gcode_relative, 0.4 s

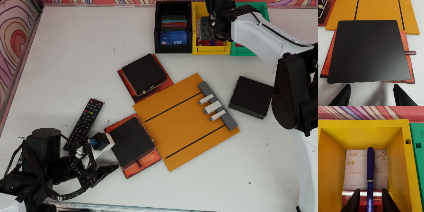R 586 -128 56, 63 -2 -78, -3 -100 1, 34. L 172 179 31, 39 -63 -67, -84 -54 2, 62. Camera 18 3 696, 42 6 -91, 2 -100 -5

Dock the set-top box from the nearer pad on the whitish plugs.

T1 G91 G1 X-7.4 Y0.7 Z17.0 A0.0 B0.0 C0.0 S34.1
T2 G91 G1 X20.4 Y-17.8 Z4.8 A-5.6 B-4.9 C-5.8 S61.9
